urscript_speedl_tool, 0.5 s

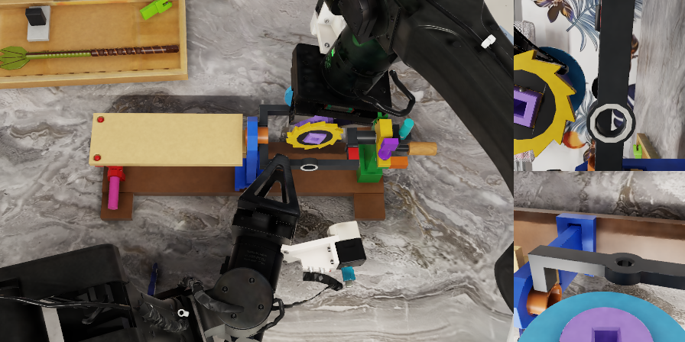R 80 675 330, -27 96 -5, 96 27 0, 40. L 44 716 277, 25 0 97, 2 100 -1, 37. Camera 834, 2 93 36, 100 -3 0

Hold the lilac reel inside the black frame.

speedl(in_tool([0.000, 0.000, 0.000, 0.00, 0.00, 0.00]), a=5) # right
rq_move(255) # right
speedl(in_tool([0.000, 0.001, 0.000, 0.02, 0.00, 0.00]), a=5) # left
rq_move(156) # left
